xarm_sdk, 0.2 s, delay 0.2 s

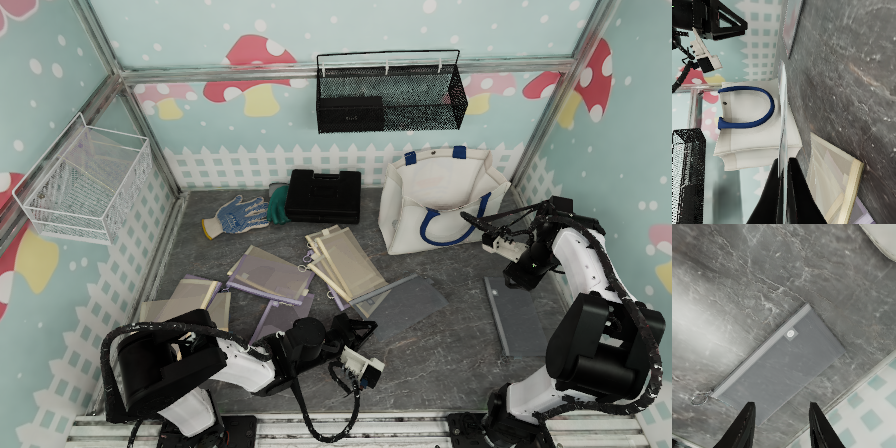R 300 -392 142, 20 0 -98, 70 -70 14, 37. L 191 -45 120, 46 -85 -24, -16 19 -97, 1. Camera -150 27 886, 64 0 -77, -1 -100 -1
right.set_servo_cartesian([300.1, -392.1, 141.7, 171.8, -8.0, 46.0])
right.set_gripper_position(344)
left.set_servo_cartesian([190.8, -45.3, 119.6, -104.2, -2.5, -150.8])
left.set_gripper_position(13)

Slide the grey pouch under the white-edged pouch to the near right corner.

right.set_servo_cartesian([309.9, -422.6, 236.9, 173.4, -21.7, 6.6])
right.set_gripper_position(335)
left.set_servo_cartesian([213.9, -235.3, 98.8, -101.4, 0.4, -165.7])
left.set_gripper_position(0)
